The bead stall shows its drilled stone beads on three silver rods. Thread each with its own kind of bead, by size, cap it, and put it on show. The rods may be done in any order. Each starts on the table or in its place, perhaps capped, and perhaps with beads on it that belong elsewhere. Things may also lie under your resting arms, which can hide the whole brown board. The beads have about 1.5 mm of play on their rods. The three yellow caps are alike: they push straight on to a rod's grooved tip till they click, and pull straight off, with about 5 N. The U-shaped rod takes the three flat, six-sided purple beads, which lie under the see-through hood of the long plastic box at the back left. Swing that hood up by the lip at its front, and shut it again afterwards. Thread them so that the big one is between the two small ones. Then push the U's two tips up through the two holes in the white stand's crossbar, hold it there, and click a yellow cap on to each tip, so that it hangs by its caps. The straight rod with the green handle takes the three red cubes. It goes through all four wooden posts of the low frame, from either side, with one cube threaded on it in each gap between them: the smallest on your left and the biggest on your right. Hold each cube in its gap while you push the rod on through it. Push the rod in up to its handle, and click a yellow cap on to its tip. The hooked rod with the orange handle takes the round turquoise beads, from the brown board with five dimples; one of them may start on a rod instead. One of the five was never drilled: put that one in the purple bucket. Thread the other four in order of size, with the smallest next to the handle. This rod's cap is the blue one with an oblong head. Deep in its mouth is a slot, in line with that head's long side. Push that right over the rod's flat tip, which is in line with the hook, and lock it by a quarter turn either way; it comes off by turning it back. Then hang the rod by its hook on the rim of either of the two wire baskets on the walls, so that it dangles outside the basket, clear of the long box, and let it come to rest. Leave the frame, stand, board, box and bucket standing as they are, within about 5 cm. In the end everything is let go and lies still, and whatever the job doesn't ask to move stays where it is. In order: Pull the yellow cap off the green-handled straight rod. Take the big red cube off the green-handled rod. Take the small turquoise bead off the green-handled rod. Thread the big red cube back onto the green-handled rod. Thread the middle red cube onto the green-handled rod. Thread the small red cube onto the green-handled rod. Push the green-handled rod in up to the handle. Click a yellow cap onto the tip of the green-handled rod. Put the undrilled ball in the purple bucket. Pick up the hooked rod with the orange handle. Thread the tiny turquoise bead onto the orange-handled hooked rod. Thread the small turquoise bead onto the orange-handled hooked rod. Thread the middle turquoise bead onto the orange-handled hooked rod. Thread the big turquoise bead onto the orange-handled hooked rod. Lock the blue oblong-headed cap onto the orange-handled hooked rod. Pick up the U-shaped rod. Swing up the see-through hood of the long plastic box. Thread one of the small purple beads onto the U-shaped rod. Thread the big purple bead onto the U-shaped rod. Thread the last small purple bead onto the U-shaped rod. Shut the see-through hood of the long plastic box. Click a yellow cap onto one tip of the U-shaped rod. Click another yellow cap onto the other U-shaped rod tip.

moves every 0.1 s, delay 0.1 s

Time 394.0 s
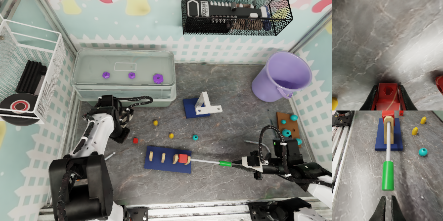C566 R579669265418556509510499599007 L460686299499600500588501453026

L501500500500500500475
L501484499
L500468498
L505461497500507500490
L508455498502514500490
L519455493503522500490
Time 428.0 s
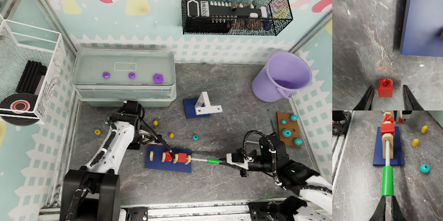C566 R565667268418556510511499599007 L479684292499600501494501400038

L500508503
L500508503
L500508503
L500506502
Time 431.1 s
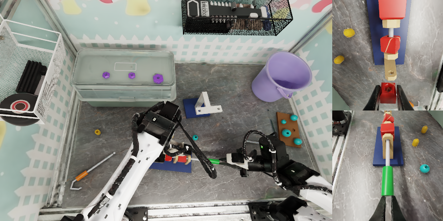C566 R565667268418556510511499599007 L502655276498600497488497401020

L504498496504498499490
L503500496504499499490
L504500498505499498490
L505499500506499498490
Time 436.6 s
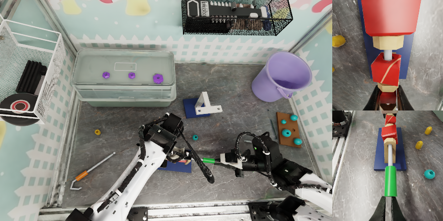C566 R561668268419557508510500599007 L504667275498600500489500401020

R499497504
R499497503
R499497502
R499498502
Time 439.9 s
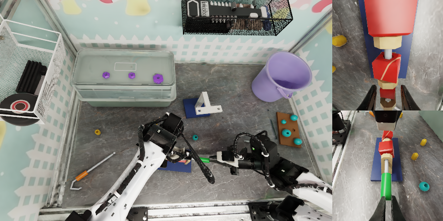C566 R555664270416553511510496599007 L505665275499600501489501401032

R495509497497500497500 L498478497
R494509497497500497500 L498478497
R495509496497500497500 L498481497
R494509496498500497500 L498486497
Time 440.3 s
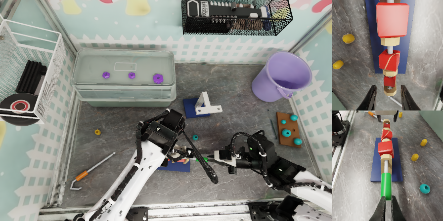C566 R553664271416554511511497599007 L505659275500600502489502401032

R493509496498500497500 L499492497
R492509496497500497500 L499494498
R492509497497500498500 L500495500
R492508497497500498500 L500495500
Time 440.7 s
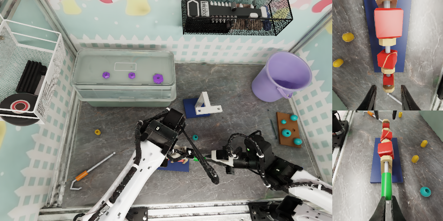C566 R550664271417554511511496599007 L504657274499600501489501401032

R492508496497499498500 L501495501
R494508495497499498500 L501496501
R497508495498499498500
R499509495498499498500
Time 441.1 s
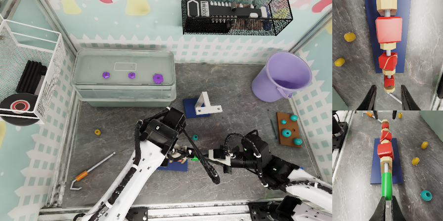C566 R548664271417554511511497599006 L505656275500600501489501401032

R500509495498499498500
R500508495498499498500
R500508495498499498500
R500508495497499498500
R500509495498499498500
R505506495498500498532
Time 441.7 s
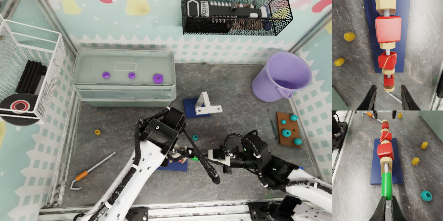C566 R548664271417554512511496599006 L504656274499600501489501401032

R509504496498500498532
R509503495497499498517
R507501495
R505499496
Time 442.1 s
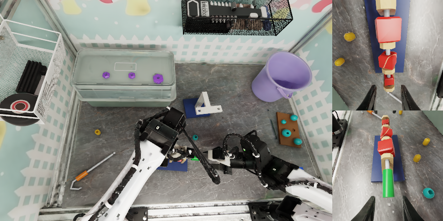C566 R549666271418557511512499599038 L504656274499600501489501401032

R503496497
R495498499501497502500
R488500500501496502500
R488500500501496502500
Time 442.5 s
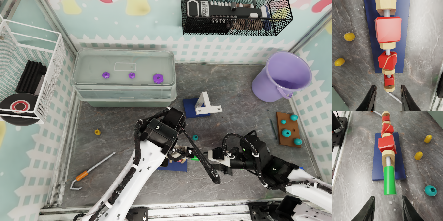C566 R549667270419558510512500599038 L504656274499600501489501401032

R485499503502496502500
R484496504503496503500
R483496505503496503500
R485497504503497503500
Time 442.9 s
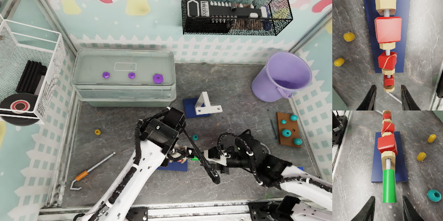C566 R547668271419558508510500600038 L504656274499600501489501401032

R486496503502497503500
R487495503502498503500
R486494503502498503500
R486494503502499502500
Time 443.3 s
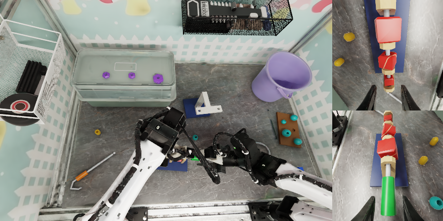C566 R544669271419558506508500600038 L504656274499600501489501401032

R489495502
R493495503
R496496503
R496496503
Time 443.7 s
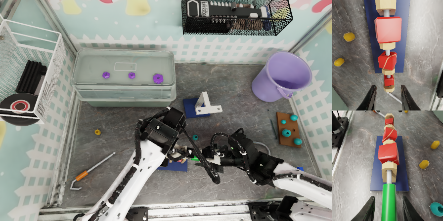C566 R542669271418558506507499600038 L504656274499600501489501401032

R496496503
R496496502
R497497502
R497498501
hold
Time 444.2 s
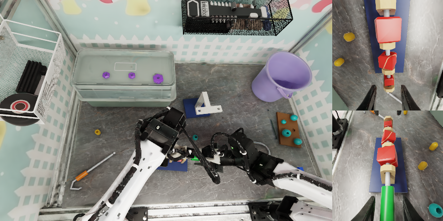C566 R541668272418557506507499600038 L504656274499600501489501401032

hold
hold
hold
hold
R501501500500500500462
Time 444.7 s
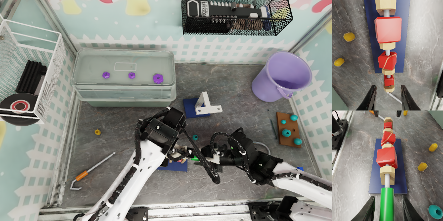C566 R540667272418556507507498600038 L504656274499600501489501401032

R501501500500500500462
R501501500500500500482
R501501500500500500482
R501501500500500500482
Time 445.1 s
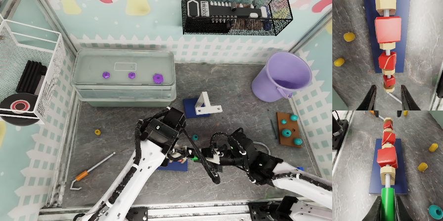C566 R540667272418556506507499600019 L505656274499600501489501401032

R497501500
R494501500
R491500500
R490500501
R491500500
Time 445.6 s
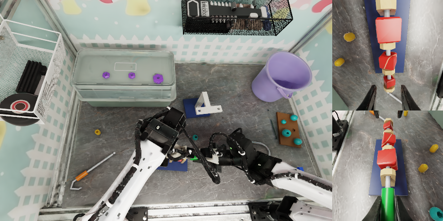C566 R539668272418556506507499600019 L505656275499600501489501401032

R491500500
R491500500
R492500500
R494500500
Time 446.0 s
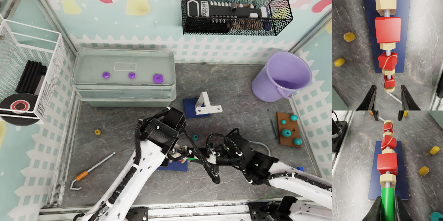C566 R537668272418556507507498600019 L505656275499600501489501401032

R497500500
R497500500
R497500500
R497500500
hold
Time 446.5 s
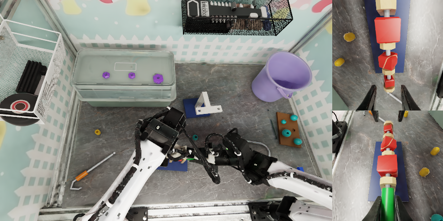C566 R536668272418556507507498600019 L505656275499600501489501401032

hold
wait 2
L493499503504493498500
R498500500 L486499506508485496500
L479499507511479495500
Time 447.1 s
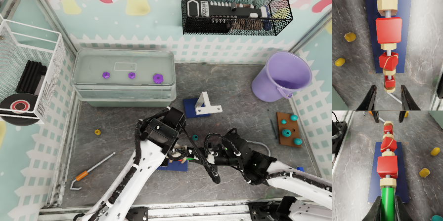C566 R535668272418556507507498600019 L504656275500600502491502400032

L474498508512475494500
L474498510513474493509
L475500511513474493509
L475502511513474493505
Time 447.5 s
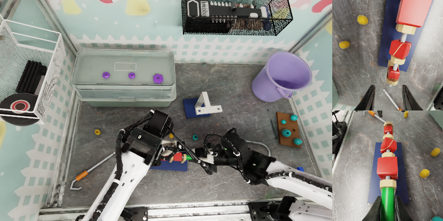C566 R535668272418556507507498600019 L497656277503599513514513402038

L475502512514474493500
L475503513514474493500
L474503513515473493500
L474502515515473493500
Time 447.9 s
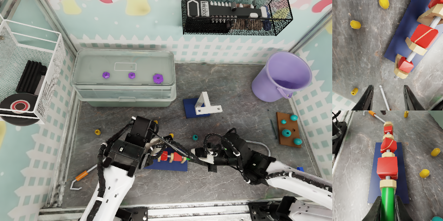C566 R535668272418556507507498600019 L488657279504597525539522410040

L474502515515473493500
L474502516516474493500
L473503515516474493500
L473503515516474493500
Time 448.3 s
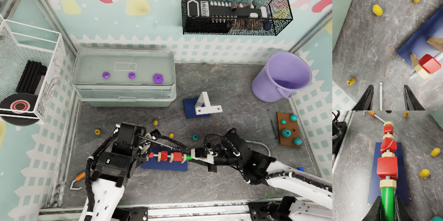C566 R535668272418556507507498600019 L480659281502593537561528426040

L472502516516473493500
L473502517517473493500
L472503517517473493500
L473502517518473494500
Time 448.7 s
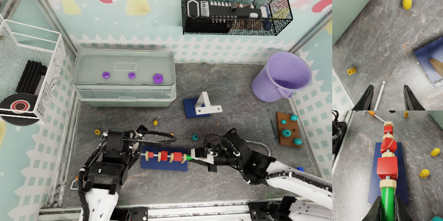C566 R535668272418556507507498600019 L472661284496588547579532448040

L472501517518473494500
L473501517519473494500
L471500517519472494500
L472500517519472494500
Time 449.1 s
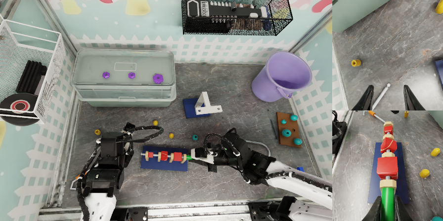C566 R535668272418556507507498600019 L464665286487583555591532473040

L472499517520472494500
L473500517520472494500
L473502516519472494500
L473502515519471494500
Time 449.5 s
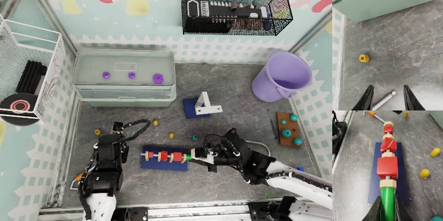C566 R535668272418556507507498600019 L458667288478577560595530497040

L473502515519471494500
L474502514520471494500
L475502513520470494500
L477502512520470494500
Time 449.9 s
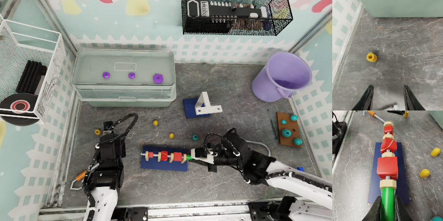C566 R535668272418556507507498600019 L452671291466571562594522527040

L478502511521470495500
L480502510521470495500
L482503509521471495500
L485498507517477497500
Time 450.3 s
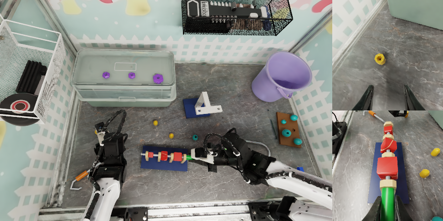C566 R535668272418556507507498600019 L447675293455566560586514550040

L485497506515483498500
L486497505512487499500
L487499505510489500500
L488501504508491500500
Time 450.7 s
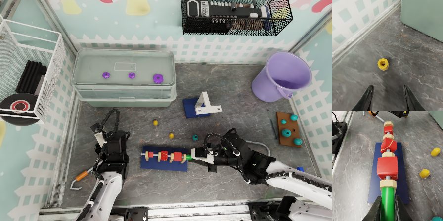C566 R535668272418556507507498600019 L445677296447562558576504564040

L487500504507491500500
L487499504507491500500
L487499504507492501500
L489495504507493501500
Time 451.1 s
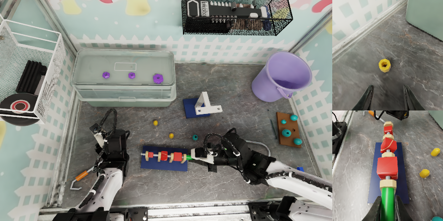C566 R535668272418556507507498600019 L443680296445562557573502568040

L490492504507494502500
L492491503506495502500
L492492502505496502500
L493493501505496502500
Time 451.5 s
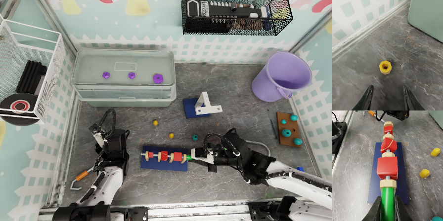C566 R535668272418556507507498600019 L442680297444561557571501570040

L493493501505496502500
L494494501504497501500
L495497499
L497500498
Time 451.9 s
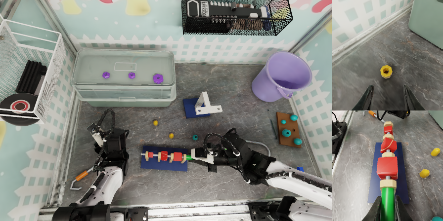C566 R535668272418556507507498600019 L441678298442558557570499572040

L499501498
L501501498
L501502498
L501502498
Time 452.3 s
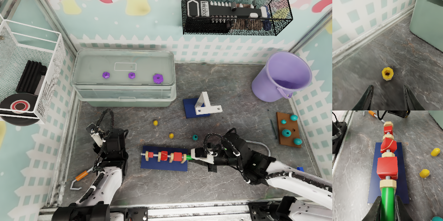C566 R535668272418556507507498600019 L440678298441557558569498572040

L501501498
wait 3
L496505504
L492508508
L490511511
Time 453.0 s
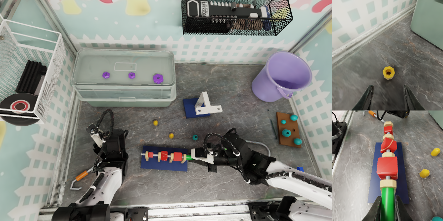C566 R535668272418556507507498600019 L440679297441557557568498573040

L492511514
L497504515501503500500
L498500517502503500500
L497498518503503500500
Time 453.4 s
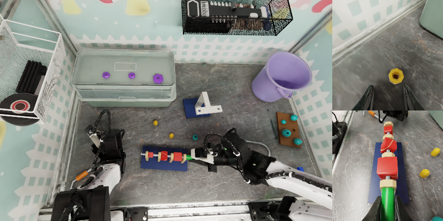C566 R535668272418556507507498600019 L437683298440559554567500574040

L496501517502503500500
L496502516502503500500
L496502516502503500500
L497501516502503500500
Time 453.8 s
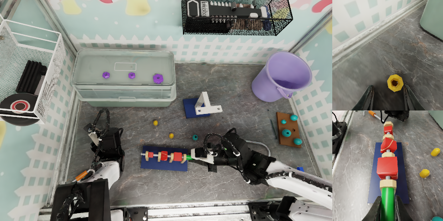C566 R535668272418556507507498600019 L435684299440559554567500574040

L499499514502503500500
L500498512502503500500
L501498511502503500500
L501498510
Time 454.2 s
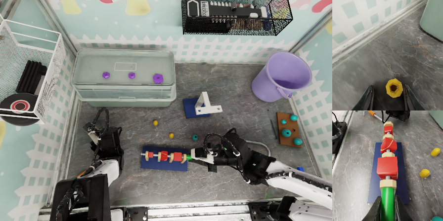C566 R535668272418556507507498600019 L435685301440558555568500574040

L501499509
L500499507
L500499505
L500499503
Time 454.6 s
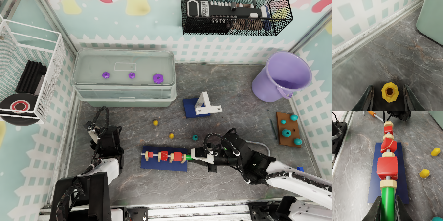C566 R535668272418556507507498600019 L435685303441558557569499572040

hold
hold
hold
hold
L500501499500499500460
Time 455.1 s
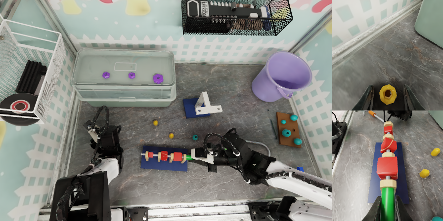C566 R535668272418556507507498600019 L435684303442557558570499572040

L500501499500499500460
L500500499500499500480
L500500499500499500481
L500500499500499500481
L500484499
L500469499
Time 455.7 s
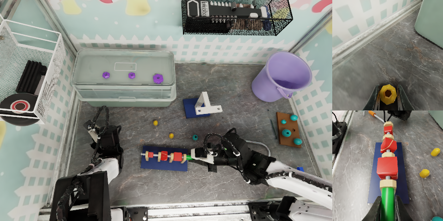C566 R535668272418556507507498600019 L435684303442557558570499572021

L500465499495505501490
L500469498490510502490
L503486494482516503490
L505498490476520503490
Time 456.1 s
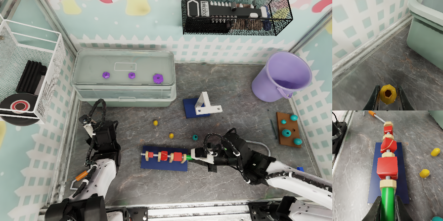C566 R535668272418556507507498600019 L434673305443557559572500569021

L508501489475522503490
L509498491476524503490
L510496492478524503490
L511495491478524503490
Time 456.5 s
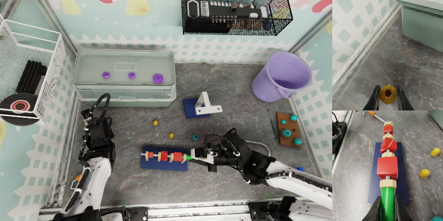C566 R535668272418556507507498600019 L435672304451568555583516553021

L512496490478524503490
L512496490478524503490
L511496489479524503490
L511497488479524503490
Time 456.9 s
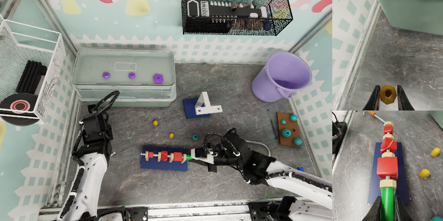C566 R535668272418556507507498600019 L437671304459576551591526533021

L512500487478524503490
L513502487477524502490
L514505486476524502490
L514507485476524502490
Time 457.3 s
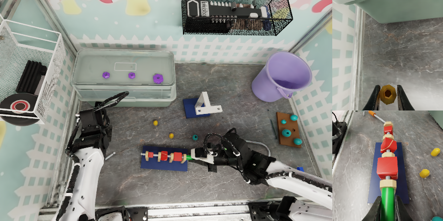C566 R535668272418556507507498600019 L439669303467584543594535505021

L515508484476524502490
L514507484476524502490
L515507485476524501490
L514506484477524501490
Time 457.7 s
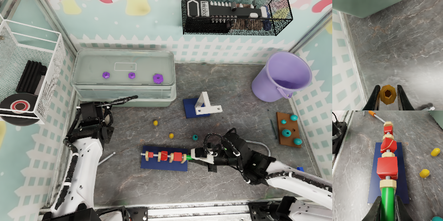C566 R535668272418556507507498600019 L441670301470590532591537482021

L514507484477524501490
L514507483476524502490
L513508484476524502490
L511508483476523502490
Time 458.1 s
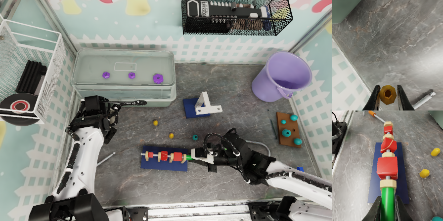C566 R535668272418556507507498600019 L444671300474594520584533456021

L509508482476523502490
L508508481475522503490
L507508482475523503490
L506508482475523503490
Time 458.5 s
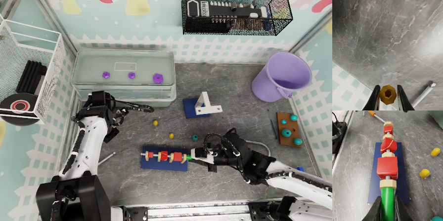C566 R535668272418556507507498600019 L447674300474596506569523432021

L504508481475523503490
L503508482475522503490
L503509482480517502490
L502509483485511501490
